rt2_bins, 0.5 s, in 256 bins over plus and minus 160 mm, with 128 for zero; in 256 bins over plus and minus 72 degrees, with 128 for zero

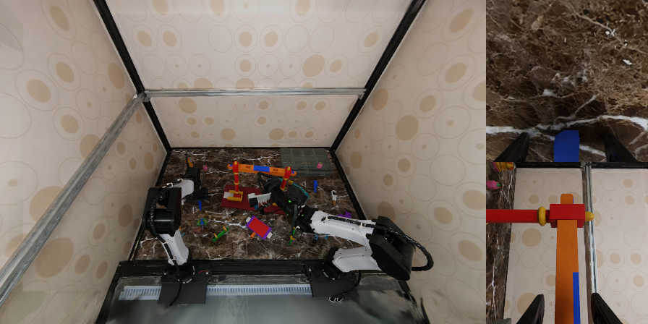R 308 -14 275, 81 58 1, -1 -1 100, 40. L 361 303 17, 27 3 -96, 12 -99 0, 65. Camera -126 71 897, 65 -2 -76, -2 -100 0

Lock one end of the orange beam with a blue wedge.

0 128 128 128 128 128 128 141 128 128 127 128 128 128 187
